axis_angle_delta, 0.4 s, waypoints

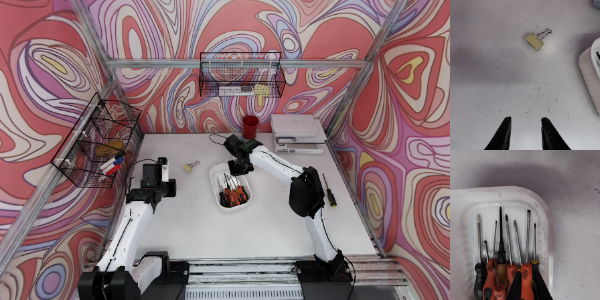R 394 1 102, 24 8 -97, 21 -98 -3, 12. L 296 296 165, 63 -1 -77, -1 -100 1, 30. Camera -129 68 898, 64 -1 -77, -1 -100 0

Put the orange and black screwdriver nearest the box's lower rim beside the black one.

right position: -0.2 -0.3 -0.3; rotation: -0.88 0.01 -0.47 2.5; gripper: 1.2
left position: 0.0 0.0 0.0
